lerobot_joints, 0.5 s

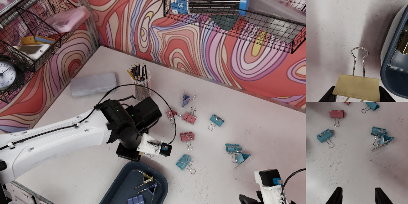R joints 6 66 46 -35 -18 -24, 291 -225 152, 51 36 -78, 57 -82 -1, 43. L joints -30 102 77 -57 1 54, 307 121 99, 11 -10 -99, -99 -12 -10, 51. Camera 135 -10 722, 48 21 -85, 40 -92 0
{"right_j1.pos": 5.7, "right_j2.pos": 66.1, "right_j3.pos": 45.7, "right_j4.pos": -34.9, "right_j5.pos": -17.8, "right_j6.pos": -23.7, "right_grip.pos": 46, "left_j1.pos": -30.3, "left_j2.pos": 102.3, "left_j3.pos": 77.1, "left_j4.pos": -56.6, "left_j5.pos": 1.4, "left_j6.pos": 54.2, "left_grip.pos": 55}

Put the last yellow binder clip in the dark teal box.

{"right_j1.pos": 5.7, "right_j2.pos": 66.1, "right_j3.pos": 45.7, "right_j4.pos": -34.9, "right_j5.pos": -17.8, "right_j6.pos": -23.7, "right_grip.pos": 46, "left_j1.pos": -41.1, "left_j2.pos": 87.2, "left_j3.pos": 63.9, "left_j4.pos": -56.8, "left_j5.pos": -0.9, "left_j6.pos": 42.8, "left_grip.pos": 41}
